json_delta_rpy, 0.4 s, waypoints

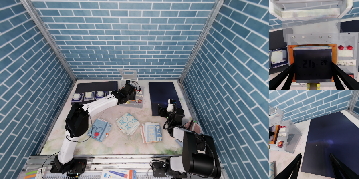R 386 -307 99, 90 20 -39, 9 -95 -29, 72. L 490 -26 124, 73 -5 -68, -10 -100 -3, 87. Camera -30 -91 800, 64 1 -77, 3 -100 1

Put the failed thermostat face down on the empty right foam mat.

{"right": {"position": {"x": 12.0, "y": 51.8, "z": 40.7}, "rotation": {"roll": 19.0, "pitch": -4.2, "yaw": 4.8}}, "left": {"position": {"x": -9.5, "y": -0.7, "z": 41.8}, "rotation": {"roll": -1.6, "pitch": -1.5, "yaw": 0.1}, "grip": 0.49}}
